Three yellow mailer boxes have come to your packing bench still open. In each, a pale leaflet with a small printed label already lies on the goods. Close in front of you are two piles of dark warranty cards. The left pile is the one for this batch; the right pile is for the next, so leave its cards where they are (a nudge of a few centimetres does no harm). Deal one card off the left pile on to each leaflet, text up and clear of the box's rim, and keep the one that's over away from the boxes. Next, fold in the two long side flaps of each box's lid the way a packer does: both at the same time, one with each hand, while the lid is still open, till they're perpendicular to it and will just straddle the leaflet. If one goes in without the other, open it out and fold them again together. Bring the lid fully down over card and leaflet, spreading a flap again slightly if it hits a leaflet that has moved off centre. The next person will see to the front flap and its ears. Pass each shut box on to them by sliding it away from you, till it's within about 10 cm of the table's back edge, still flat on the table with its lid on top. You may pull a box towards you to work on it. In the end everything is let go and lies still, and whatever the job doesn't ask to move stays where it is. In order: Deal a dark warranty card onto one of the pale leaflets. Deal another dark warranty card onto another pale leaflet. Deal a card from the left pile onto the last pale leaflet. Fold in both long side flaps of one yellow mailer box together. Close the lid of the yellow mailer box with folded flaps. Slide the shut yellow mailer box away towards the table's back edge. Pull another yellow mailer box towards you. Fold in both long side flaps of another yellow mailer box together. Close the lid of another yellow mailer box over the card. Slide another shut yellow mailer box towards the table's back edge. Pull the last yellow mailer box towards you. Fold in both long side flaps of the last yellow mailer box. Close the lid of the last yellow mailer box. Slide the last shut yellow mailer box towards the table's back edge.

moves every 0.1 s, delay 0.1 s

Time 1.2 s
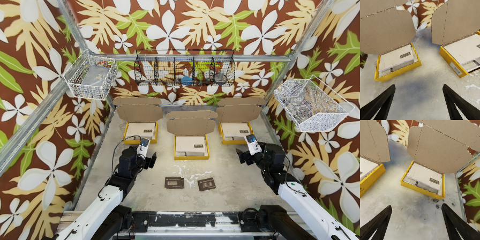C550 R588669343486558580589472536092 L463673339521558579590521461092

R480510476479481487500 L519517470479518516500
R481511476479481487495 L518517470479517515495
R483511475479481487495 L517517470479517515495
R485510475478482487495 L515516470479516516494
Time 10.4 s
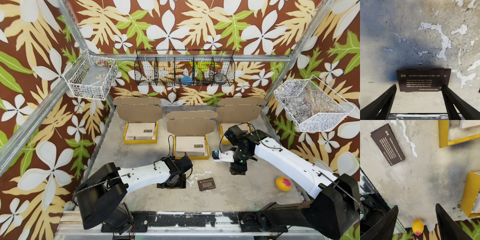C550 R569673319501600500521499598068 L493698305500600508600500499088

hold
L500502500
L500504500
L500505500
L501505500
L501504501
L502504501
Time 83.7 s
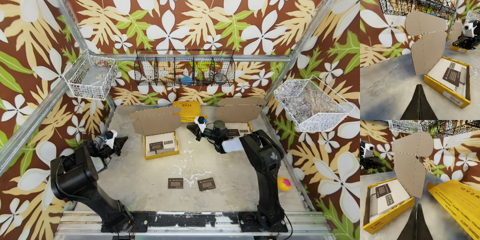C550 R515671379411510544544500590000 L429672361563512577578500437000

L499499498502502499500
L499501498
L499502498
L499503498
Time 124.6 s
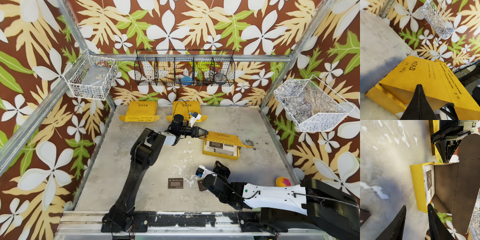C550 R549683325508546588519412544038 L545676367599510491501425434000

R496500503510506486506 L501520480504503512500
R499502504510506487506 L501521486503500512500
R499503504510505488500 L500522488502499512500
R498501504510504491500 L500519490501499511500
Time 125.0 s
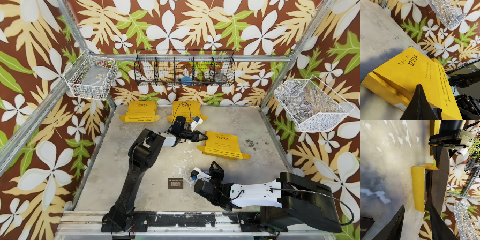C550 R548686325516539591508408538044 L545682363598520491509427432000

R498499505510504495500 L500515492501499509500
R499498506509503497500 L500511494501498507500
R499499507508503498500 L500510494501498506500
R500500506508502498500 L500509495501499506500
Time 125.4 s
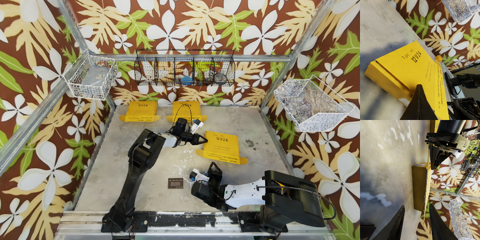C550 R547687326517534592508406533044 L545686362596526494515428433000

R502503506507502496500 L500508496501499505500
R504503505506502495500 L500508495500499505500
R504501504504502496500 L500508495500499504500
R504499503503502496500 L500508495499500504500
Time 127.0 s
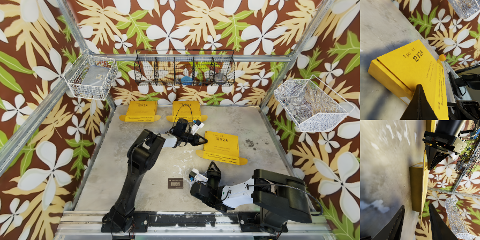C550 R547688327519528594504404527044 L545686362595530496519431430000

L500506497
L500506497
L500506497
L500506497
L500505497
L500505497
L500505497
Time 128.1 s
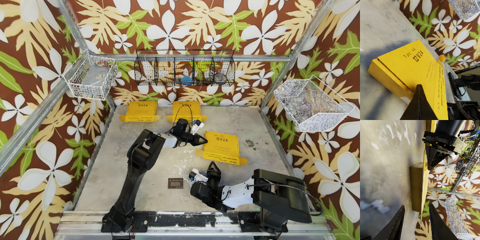C550 R547688327519528594504404527044 L545686362595530496519430431000

R504499520500501501500 L496488497504505506500
R507500527 L487476494507507508516
R506502528 L479465491508508509516
R502504523499497499500 L475460493509508507512
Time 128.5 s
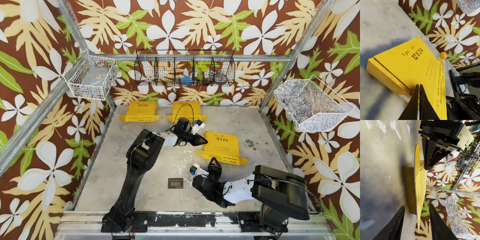C550 R550686334524527593507404526044 L543685359592538491521433429014

R498505518499496499500 L467457497510505503534
R497504514499496500500 L463450501512503498534
R497504512499496500500 L457448504512500495519
R498504508499496501495 L456445506513499493531
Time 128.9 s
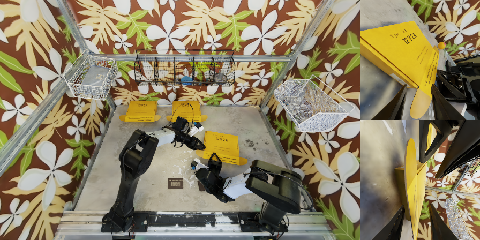C550 R551686340524526594506403526044 L533683351587546485524431432048

R497504504499496501495 L459440504515500491530
R497504500499497501500 L466440504515502490516
R498505499498497500489 L471442505515502490514
R499506498498498500489 L475447506515502490514
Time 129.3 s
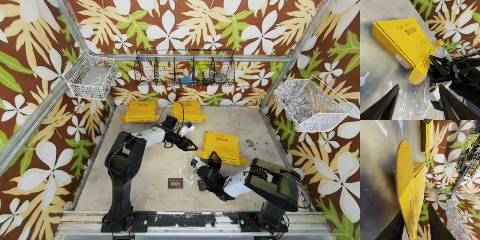C550 R551686341522526594506403525031 L521676348587547485525432431087

R499505498498498500466 L482455508514502490508
R500504498498498500472 L489458511514501490500
R500504499499499500490 L495461514515501490500
R500503499 L497461515515501490500
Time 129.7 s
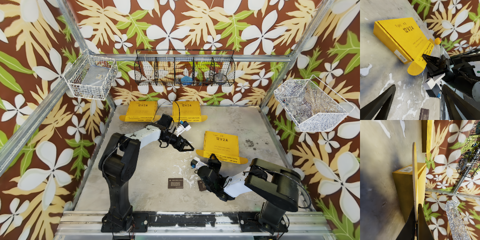C550 R550686341521527594506404526002 L518675346587547484525431432091

R508502511 L498460517516500490500
R515501523 L498460518516500490500
R522499534 L498463517514500491500
R524497539 L500473514511500493500
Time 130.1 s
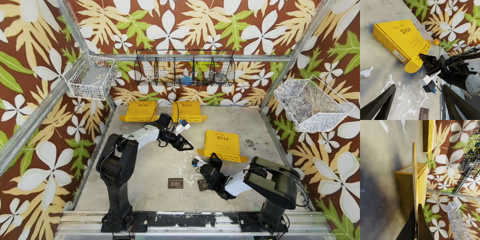C550 R554687346521528594506404528002 L517669348589544487522435427091

R521497536 L502485510507500495500
R519497536501497499499 L503495505504500498500
R518496538502496499499 L501499502
R516496537502497500499
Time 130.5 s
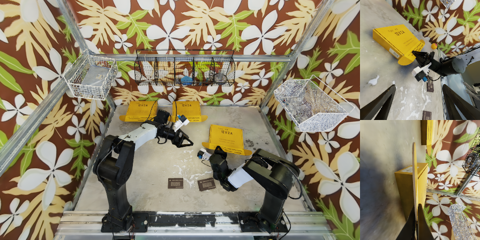C550 R563687358521528594506404528002 L518664350591540490518439423091

R517496539502496500499
R517496541501495499499
R516496539501494499499
R515495540501494499499
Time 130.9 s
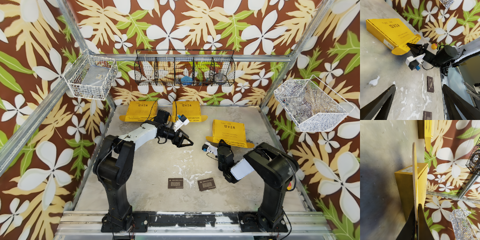C550 R570687368519528594506404528002 L518664350591540490518439423091

R515496541501493499499
R514496539501493499499
R514496541501492499499
R514496541501492499499
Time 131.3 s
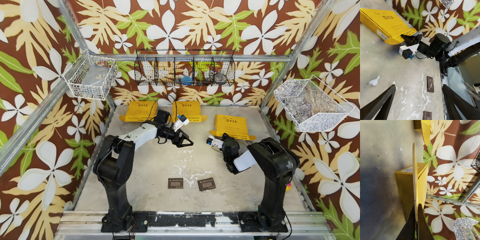C550 R577687381514528595504404528002 L518664350591540490518439423091

R512496540501492499499
R511496542501492499499 L500502500
R509496543501492499499 L500502500
R507496542501493499499 L500502500
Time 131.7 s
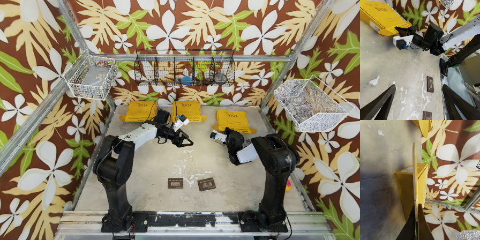C550 R582687393509528596503404528002 L518664350591541490519439423091

R506497543501493499499
R505497544501493499499
R504498541501494499499
R503498537500494499499
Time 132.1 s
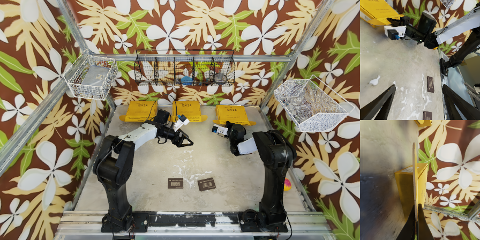C550 R584687404505527596501404527002 L518664350591541490519439423091

R502498533500495499499
R500498524500496499499
R499499515500497499499
R498499507
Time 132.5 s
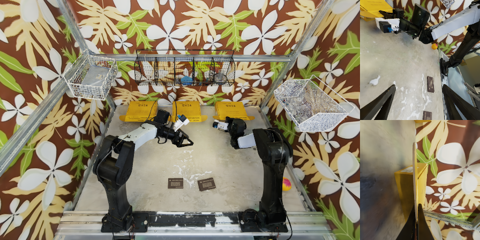C550 R585687411503527596501404527002 L518664350591541490519439423091

R498498506
R498498506500498500539
R498498506500498500539
R499499504500499500525
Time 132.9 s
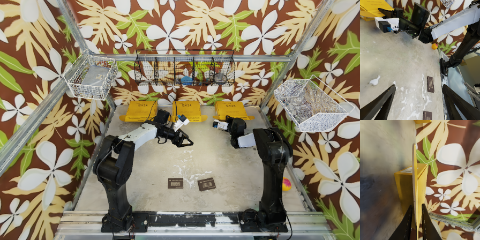C550 R585687412501527596500404527039 L518665350591541490519439423091

hold
R501502485
R502501470
R502500471
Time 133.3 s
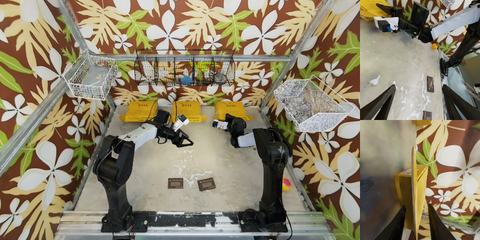C550 R585692407500532595499405532040 L517665350591541490519439423091

R501480470504501500514
R500465470507501501514
R500458462508501501508
R500463472507501501500
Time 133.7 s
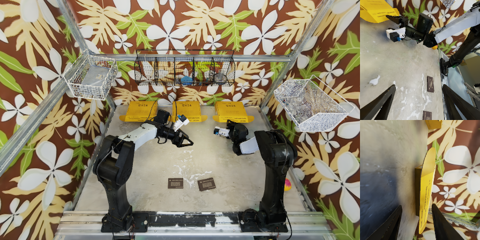C550 R586690396500534594499406534054 L517665350591541490519439423091

R499461476508501501526
R498461479507501501526
R497461476506501501514
R497463479506501501500
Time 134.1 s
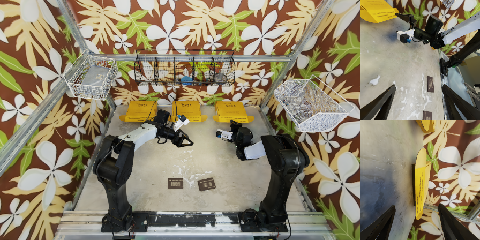C550 R586682389500530595499405530080 L517665350591541490519439423091

R498471481504501501500
R499483486
R499487487501502500513
R499487487501502500513
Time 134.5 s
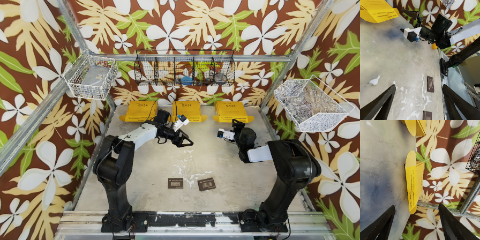C550 R586678386500529596499404529089 L517665350591541490519439423091

R499486486501502500507
R499484487
R499484488502502501500
R499486488
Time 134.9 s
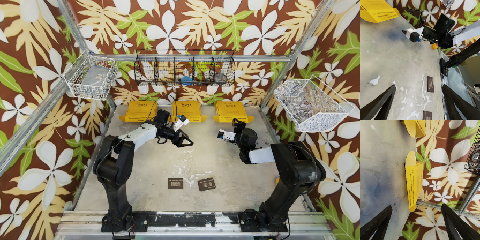C550 R586675384500529596499404529092 L517665350591541490519439423091

R500487488
R500489491
R500491493
R499492494
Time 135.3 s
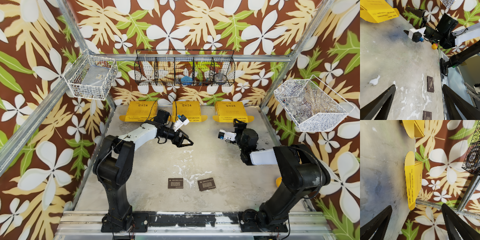C550 R586674383500529596499404529092 L517665350591541490519439423091

R499492494
R499491494
R500492496
R501494498
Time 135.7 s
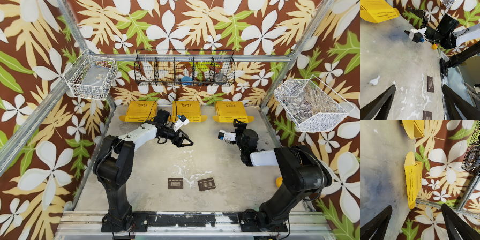C550 R585673381500528596499404528092 L517665350591541490519439423091

R501498499
hold
hold
hold
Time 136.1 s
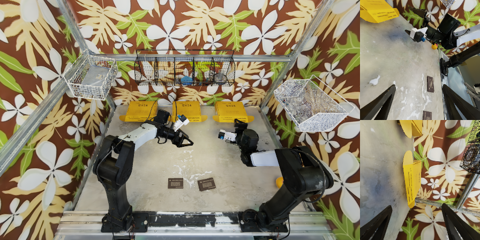C550 R586673381501528596500404528092 L517665350591541490519439423091

hold
hold
hold
hold
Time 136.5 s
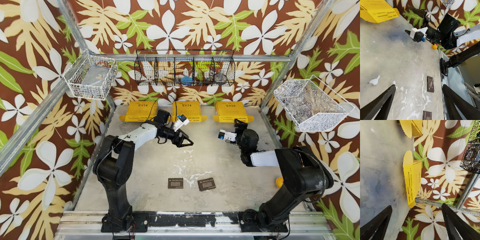C550 R586673381501528596500404528092 L517665350591541490519439423091

hold
hold
hold
hold
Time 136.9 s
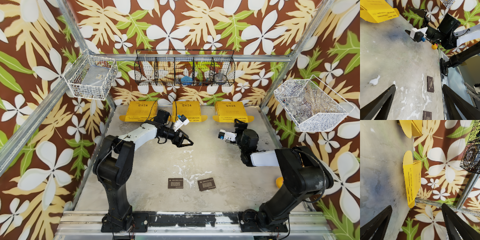C550 R586673381501528596500404528092 L517665350591541490519439423091

hold
hold
hold
hold
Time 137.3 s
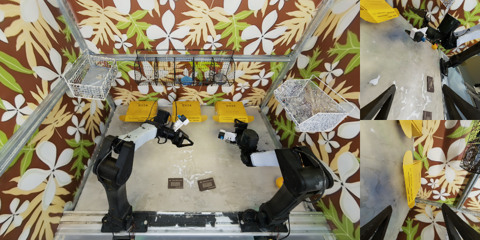C550 R586673381501528596500404528092 L517665350591541490519439423091

done
